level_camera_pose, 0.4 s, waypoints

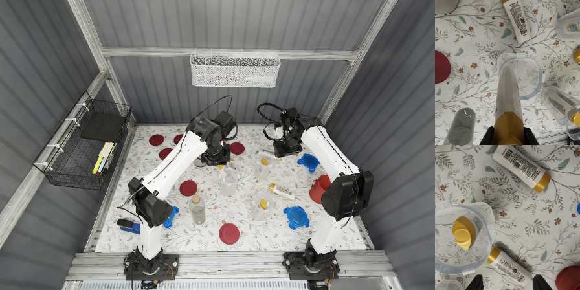R 288 703 521, -1 97 24, 97 -4 23, 39. L 15 638 428, 19 96 18, 98 -19 -4, 25. Camera 893, 1 78 63, 100 -1 0
R572676380499597524597496523039 L504659357519596518598481496025

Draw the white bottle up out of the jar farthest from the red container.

R559673376491596526589496546037 L503655358523594524597477494013
